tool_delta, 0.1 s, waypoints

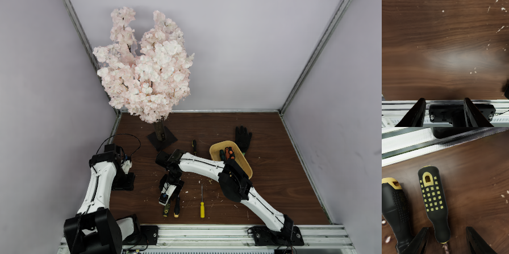R -108 856 280, -27 86 -44, -93 -11 36, 47. L -290 770 285, 0 100 -2, 100 0 -1, 49. Camera 881, 0 77 64, 100 0 0

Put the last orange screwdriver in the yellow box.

R504533451477499520501 L501500500500500500501
